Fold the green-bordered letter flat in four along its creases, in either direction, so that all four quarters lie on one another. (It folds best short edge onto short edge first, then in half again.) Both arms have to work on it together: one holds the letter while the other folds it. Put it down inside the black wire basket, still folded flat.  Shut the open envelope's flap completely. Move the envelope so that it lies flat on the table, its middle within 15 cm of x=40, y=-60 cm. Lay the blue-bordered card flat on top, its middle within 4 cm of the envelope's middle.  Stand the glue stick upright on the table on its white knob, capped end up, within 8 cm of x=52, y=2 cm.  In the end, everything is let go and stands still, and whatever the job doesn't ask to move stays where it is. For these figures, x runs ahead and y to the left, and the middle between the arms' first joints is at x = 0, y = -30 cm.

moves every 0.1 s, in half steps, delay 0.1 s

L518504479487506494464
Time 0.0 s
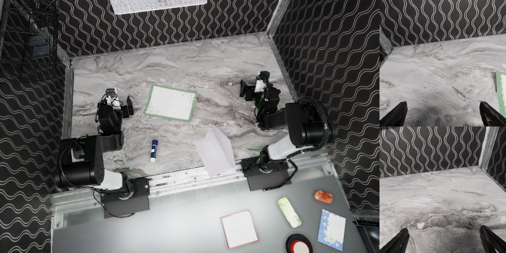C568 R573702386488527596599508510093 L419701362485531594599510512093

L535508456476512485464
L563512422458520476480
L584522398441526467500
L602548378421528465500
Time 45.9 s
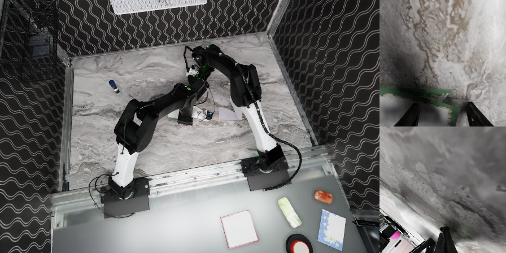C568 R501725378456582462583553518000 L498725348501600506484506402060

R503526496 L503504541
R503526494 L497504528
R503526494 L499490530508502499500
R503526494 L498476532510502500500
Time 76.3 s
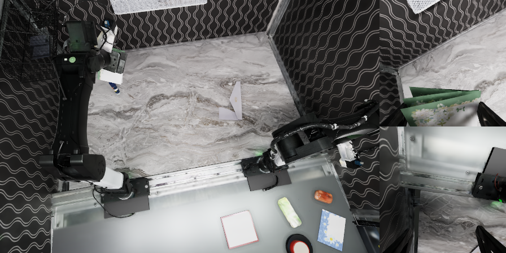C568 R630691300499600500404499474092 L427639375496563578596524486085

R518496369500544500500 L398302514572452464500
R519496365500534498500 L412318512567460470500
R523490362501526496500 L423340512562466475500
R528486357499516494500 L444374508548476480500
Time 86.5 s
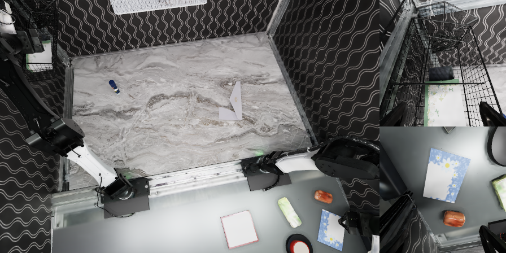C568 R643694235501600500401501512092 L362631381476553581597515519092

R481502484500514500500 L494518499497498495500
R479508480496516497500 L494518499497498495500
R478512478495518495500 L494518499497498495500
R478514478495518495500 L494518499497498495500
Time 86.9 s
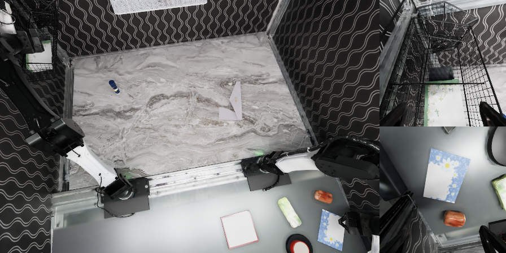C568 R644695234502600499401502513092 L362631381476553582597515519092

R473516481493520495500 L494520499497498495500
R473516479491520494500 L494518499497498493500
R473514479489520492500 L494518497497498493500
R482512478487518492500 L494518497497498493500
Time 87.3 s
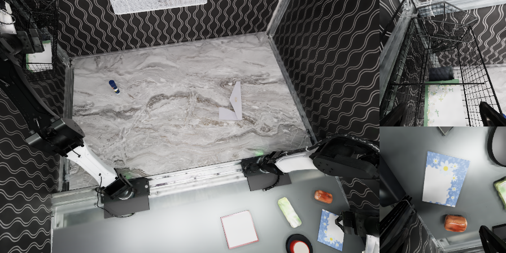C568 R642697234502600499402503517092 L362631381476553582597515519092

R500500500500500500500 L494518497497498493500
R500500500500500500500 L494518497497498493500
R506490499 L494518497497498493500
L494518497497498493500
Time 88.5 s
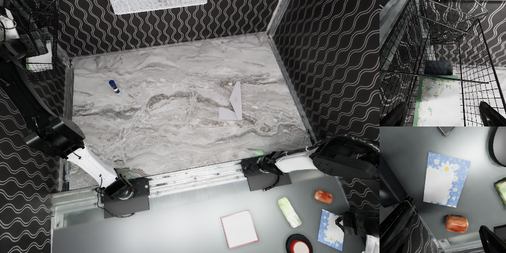C568 R642697234503600498402504517092 L363638380478557579596497529092

L669348464533498510500
L676372447526498511500
L657418431515494507500
L637458428507490505500
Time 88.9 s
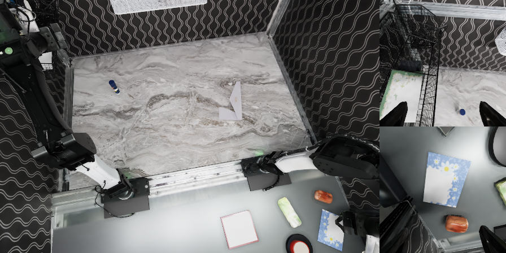C568 R642697234503600498402504517092 L392625376480551583597498525092

L612482431502490502500
L594492432500488500500
L564482441504488501500
L546478448506488501500
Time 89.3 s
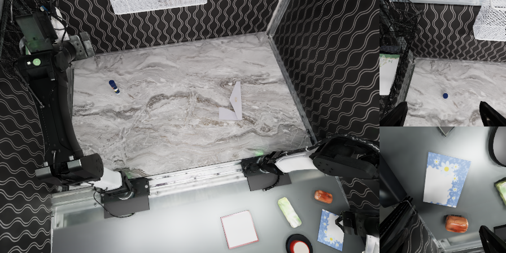C568 R642697234503600498402504517092 L411629368480557580597499525092

L523468462510490502500
L510464469512492502500
L500462476514494503500
L502462478514496503500
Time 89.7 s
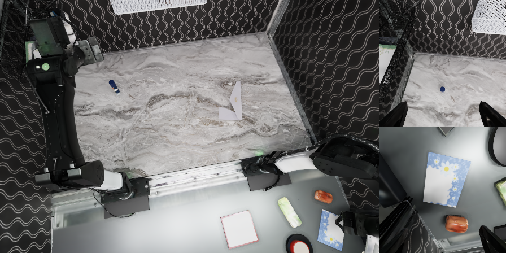C568 R642697234503600498402504517092 L413630366478558578596499528092

L504458478514498503500
L504454480516498503500
L505458483514498503500
L504470491512498502500
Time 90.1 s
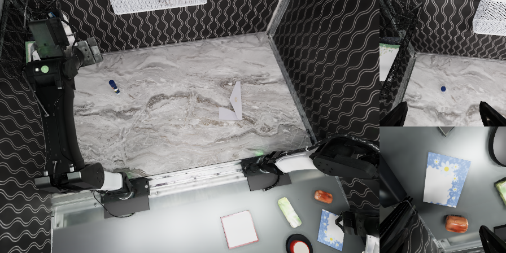C568 R642697234503600498402504517092 L414627363477556580596499529092

L502484500506500501500
L498496510
L498502510
L498502510
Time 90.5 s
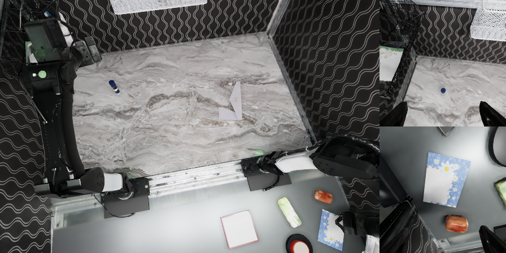C568 R642697234503600498402504517092 L414625362476553581596499529092

L498502510
L499504508
L499502506
hold
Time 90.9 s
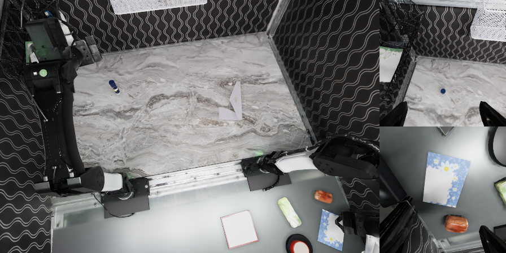C568 R642697234503600498402504517092 L414626364476554581596499529092

L500496500
L502494498
L502494498
L502496498
L500496498
L500496498
L500496498
L500496498
L500496500
R498500500 L500496498
R496500497 L500496498
R497500495
R495498495500502500500
R495498493
R495498493
R493498493500504500500
R494498491
R494498491
R494498491
R494498491
R494498491
R494498491
R494498491
R496498491
R496498491
R496498491
R496498491
R496498491
R496498491
R496498491
R496498491
R495498493
R491498494
R484498497
R482498499
R478498500
R471500503
R467500504
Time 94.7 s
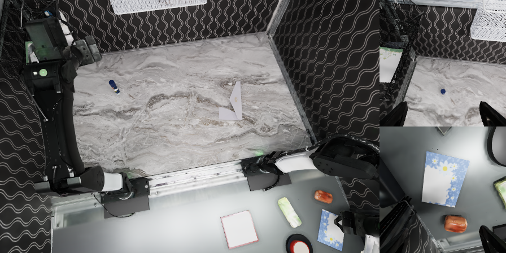C568 R642698234503600499402503517092 L414625363476553581596499529092

R462500505
R460498505
R500500500500500500500
hold
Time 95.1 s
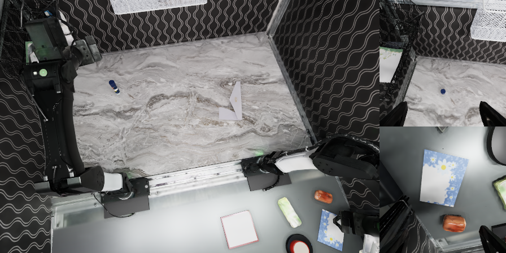C568 R641699235502600501401501517092 L414625363476553581596499529092

R504496499
R504492501
R506492503
R505492505
R507494505
R507494507
R508494510
R508496512
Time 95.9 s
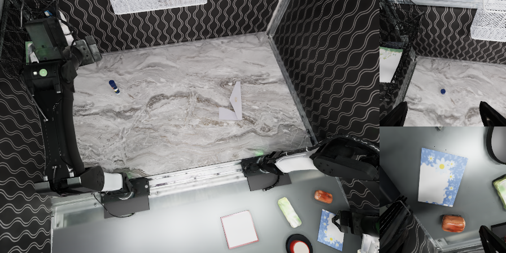C568 R641699235501600501402501517092 L414625363476553581596499529092

R508496514
R510496514
R509498516
R511498518
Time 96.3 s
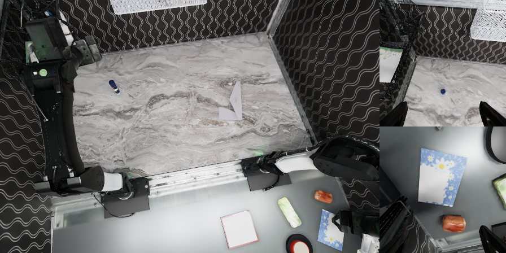C568 R641699235501600501402501518092 L414625363476553581596499529092

R509498518
R509498520
R509498520496496497500
R506498521496494497500
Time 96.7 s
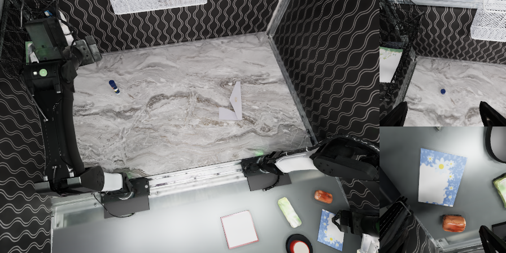C568 R641699235501600501402501519092 L414625363476553581596499529092

R506498521496494497500
R504498523496494499500
R509496528496492497500
R523496543496486497500
R524496545496484497500
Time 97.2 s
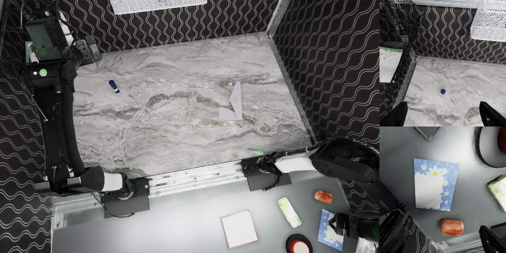C568 R637700232501600502403501525092 L414625363476553581596499529092

R526492545494482497500
R528490546494482497500
R528490546494482497500
R527492544494484497500
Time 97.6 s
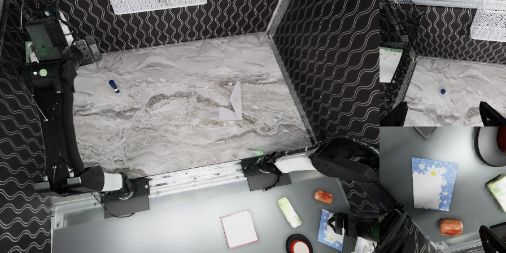C568 R637700232501600502403501525092 L414625363476553581596499529092

R527492544494484497500
R527492544494484497500
R529492542494484497500
R528492538496484497500
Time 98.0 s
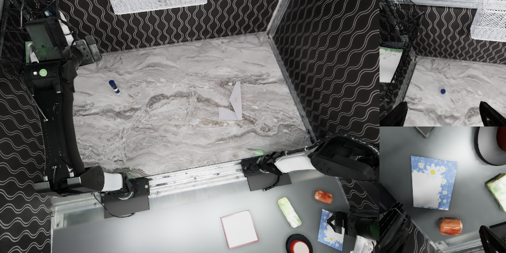C568 R637700235502600501403501523092 L414625363476553581596499529092

R522496524496488499500
R512502514498492500500
R505504507
hold
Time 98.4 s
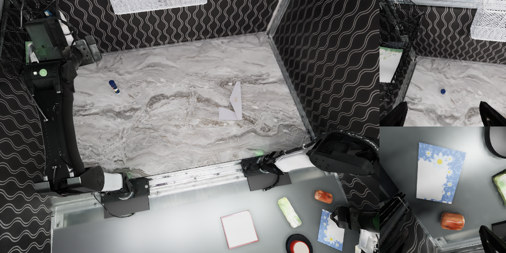C568 R640699238502600500402502518092 L414625363476553581596499529092

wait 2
R496498497500502500500
R493498493
R490498490500506500500
R490498490
R488498488500506500500
R488498490500506500500
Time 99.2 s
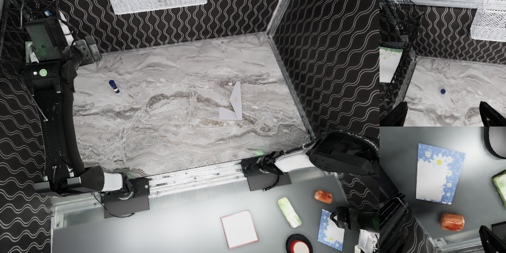C568 R639699237502600500402503519092 L414625363476553581596499529092

R490498490
R491498492
R491500492502504500500
R493500493
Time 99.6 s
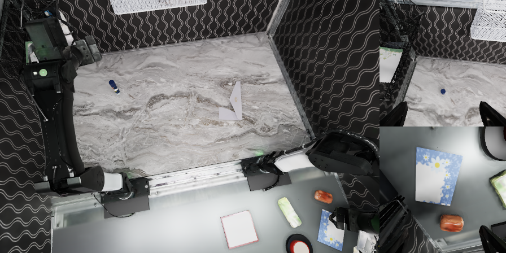C568 R639699236503600499402503520092 L414625363476553581596499529092

R491500492
R493500493502504500500
R493500495
R493500495
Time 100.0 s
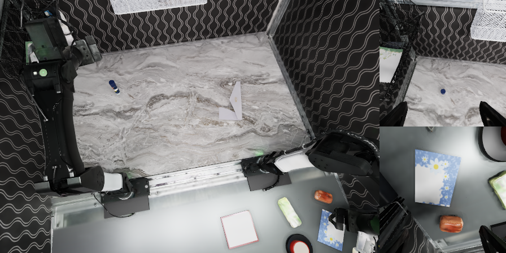C568 R638699236503600499402503522092 L414625363476553581596499529092

R493500495
R491500492502504500500
R491500492
R493500493
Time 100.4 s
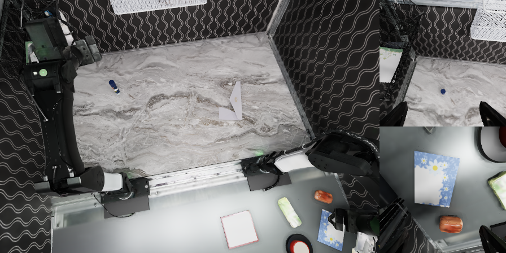C568 R637699235503600499403503523092 L414625363476553581596499529092

R495500495
R494500497
R494500497
R496500497
R496500497
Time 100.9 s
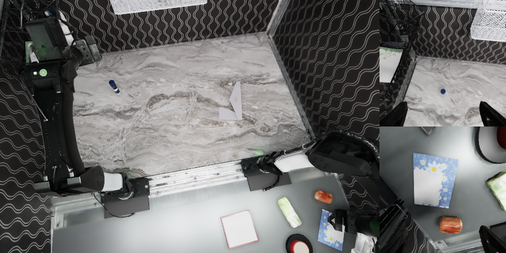C568 R637699234503600499403503524092 L414625363476553581596499529092

hold
hold
hold
hold
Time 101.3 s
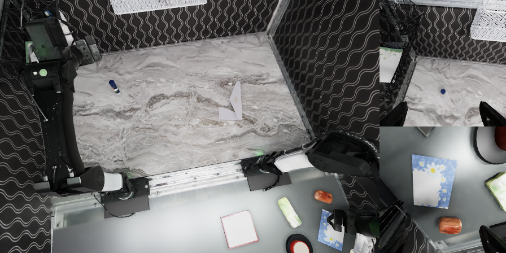C568 R636699234502600499403502524092 L414625363476553581596499529092

hold
hold
hold
hold
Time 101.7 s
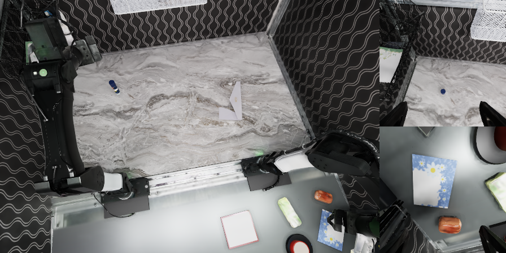C568 R636699234502600499403502524092 L414625363476553581596499529092

hold
hold
L531510487503514496460
L560520474507528493460
L602534452512550490476
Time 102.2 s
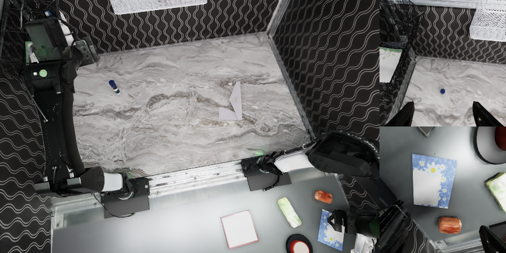C568 R637699234502600500403502524092 L416627362480553582597497526053

L636538444517566487500
L657538443521578486500
L664538447523582484500
L666540449523584484500
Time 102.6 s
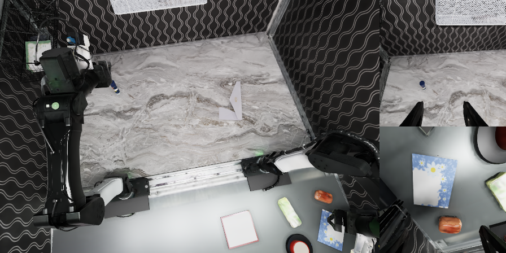C568 R637699234502600500403502524092 L437633349512547587599490492051

L668542448521586484500
L667540443523586484500
L666538439523586484500
L665538435523584484500
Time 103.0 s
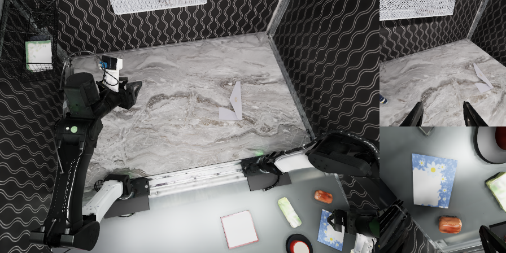C568 R637699234502600500403502524092 L462642339551538577586485451051

L663536432524584482500
L659536430524582482500
L655536429524582480500
L654534427524582480500
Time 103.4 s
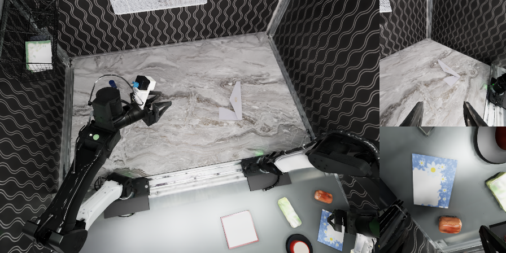C568 R637699234502600500403502524092 L487649327582527551556485419051

L654536427524582478500
L652536424524582478500
L649536420525582476500
L629526426525574476500
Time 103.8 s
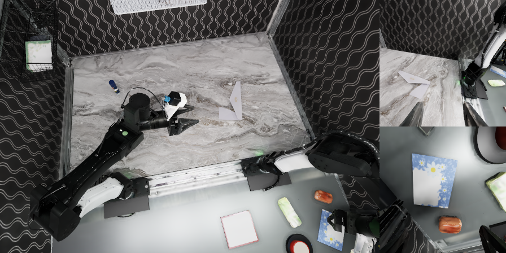C568 R637699234502600500403502524092 L512658317597518514517487402051

L610522431525564476500
L577512445520550479500
L557500456518540481500
L532488471515526484500
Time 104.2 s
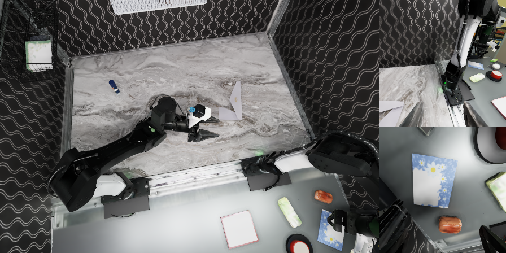C568 R637699234502600500403502524092 L527664309599511488488493401051

L517482483512516488500
L508486487507510493500
L506494491503506496500
L505500493500506498500
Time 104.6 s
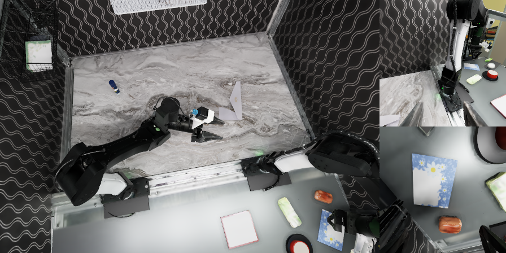C568 R637699234502600500403502524092 L529661307598507484484498401051

L505504493
L503504494
L503506496
hold
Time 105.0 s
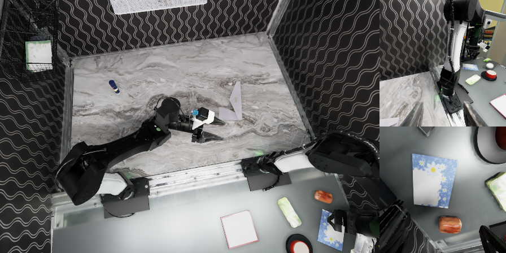C568 R637699234502600500403502524092 L529661307598506481481499402051

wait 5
R500510502
R497522504
R497534506
R494542511
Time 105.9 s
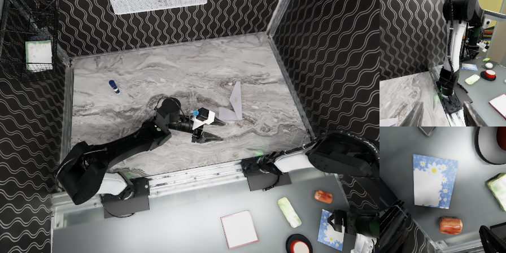C568 R637701234503600500403503524092 L530661306598506481481499402051

R497540508498502500500
R499532504496504497500
R504524499491506494500
R505516493487506492500
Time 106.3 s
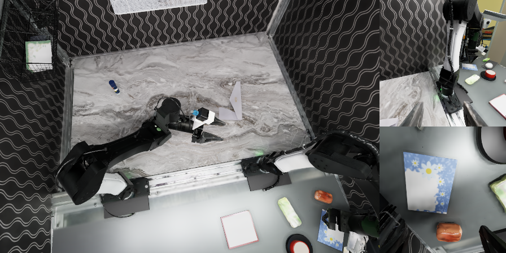C568 R636706235502600500403502524092 L530661306598506481481499402051

R506508491484508489500
R508500487482508487500
R509494485480510486500
R509496483480510486500
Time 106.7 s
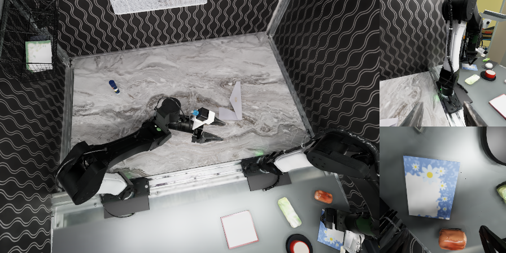C568 R637708234507600495404508527092 L530661306598506481481499402051

R507498483480510488500
R505498483480510488500
R506498481478512488500
R506496479478512488500
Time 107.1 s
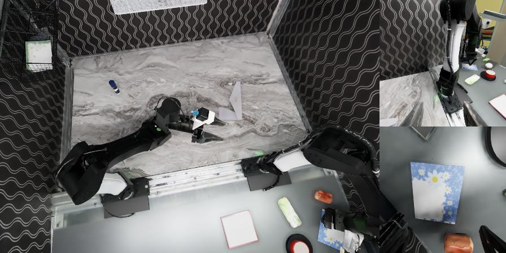C568 R637709233511599489406514530092 L530661306598506481481499402051

R506496479478512488500
R508494477478512488500
R508496477476512487500
R508494477476510485500
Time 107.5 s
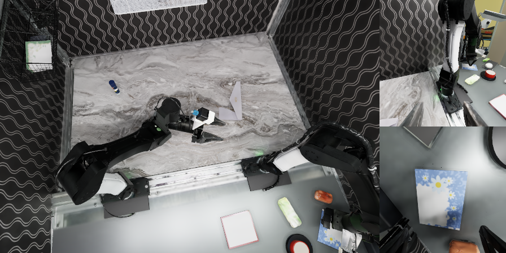C568 R638710231515597482408520534092 L530661306598506481481499402051

R508492481480508488500
R507488485483506491500
R506488487487504494500
R502490490489504496500
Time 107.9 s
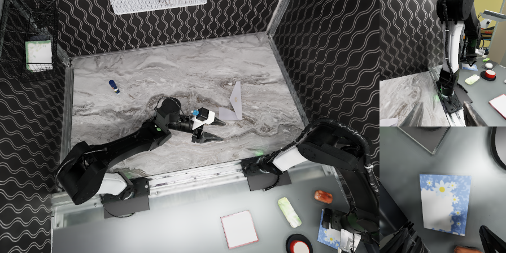C568 R639710229518596477410525535092 L530661306598506481481499402051

R499492494491502496500
R499492496490502498500
R501492496492502499500
R501494494
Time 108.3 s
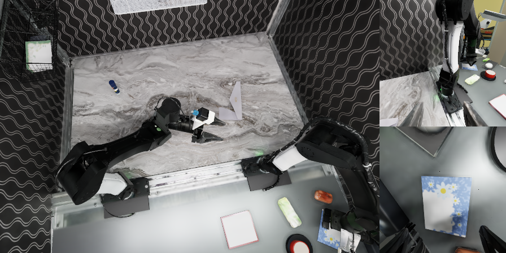C568 R638709228518595474410527535092 L530661306598506481481499402051

R501498496
hold
hold
hold
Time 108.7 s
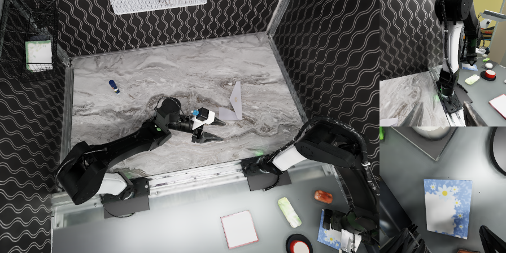C568 R639709228518594473411527535092 L530661306598506481481499402051

R503530507511498506500
R502558509520496512500
R502574509525496517500
R505572507525496517500
R510546502517496509500
R512526500511496504500
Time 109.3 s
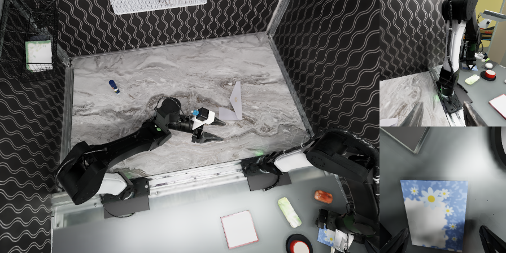C568 R637720229509598483409515538092 L530661306598506481481499402051

R510522502511496504500
R510524502511498504500
R510520502512498502500
R508514503510498502500
